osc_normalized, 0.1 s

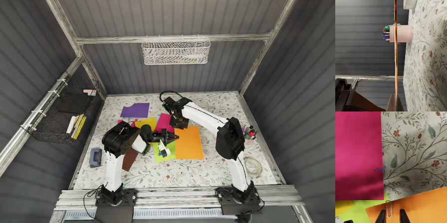R 353 -32 115, 18 -5 -98, -26 -96 0, 17. L 287 -13 103, -1 -100 -2, -4 2 -100, 0. Camera -79 23 821, 62 2 -79, -1 -100 -3

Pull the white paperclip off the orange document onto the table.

[0.000, 0.000, -0.015, 0.000, 0.000, 0.000, 0.63, 0.001, 0.003, -0.005, 0.000, 0.000, 0.000, 1.00]
